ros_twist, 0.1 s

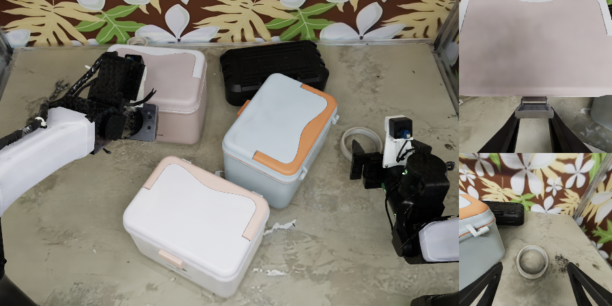R 354 -295 104, 96 0 -29, 3 -99 10, 96. L 405 173 128, 60 -8 -80, -14 -99 0, 42. Camera -98 16 789, 54 -2 -84, -3 -100 0

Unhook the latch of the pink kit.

right_twist: {linear: {x: 0.000, y: 0.000, z: 0.000}, angular: {x: 0.00, y: 0.00, z: 0.00}}
right_gripper: {position: 0.096}
left_twist: {linear: {x: -0.004, y: 0.001, z: 0.002}, angular: {x: -0.06, y: -0.46, z: 0.01}}
left_gripper: {position: 0.032}
